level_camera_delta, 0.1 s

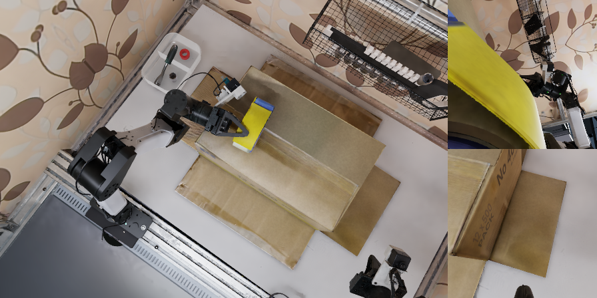R 354 838 -101, 22 71 67, 95 0 -32, 0. L 47 814 215, 90 -6 -44, -18 -95 -24, 30. Camera 1065, -1 98 21, 100 1 0

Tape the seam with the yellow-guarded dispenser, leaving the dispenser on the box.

R500500500 L487505494494504506470
